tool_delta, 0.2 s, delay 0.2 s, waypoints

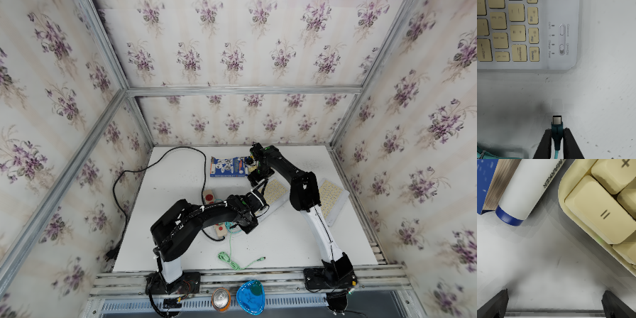R 124 879 602, -6 100 6, 79 1 62, 90. L 50 855 349, 17 97 15, 63 1 -78, 9. Camera 892, 1 76 65, 100 -1 0

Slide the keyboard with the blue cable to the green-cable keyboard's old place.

R464505500500489510500 L500501500500500501491
